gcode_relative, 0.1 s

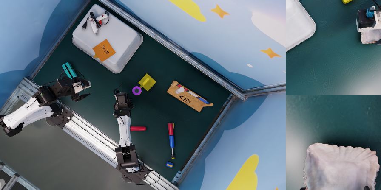R 280 -15 36, 15 23 -96, 86 -50 1, 58. L 233 189 223, 51 -38 -77, -58 -81 1, 77. Camera 313 -144 1471, 6 4 -100, 58 -81 0

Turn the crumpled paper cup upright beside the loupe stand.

T1 G91 G1 X0.1 Y-0.1 Z-2.1 A0.2 B-0.2 C0.0 S53.2
T2 G91 G1 X0.0 Y0.0 Z0.0 A0.0 B0.0 C0.0 S77.6
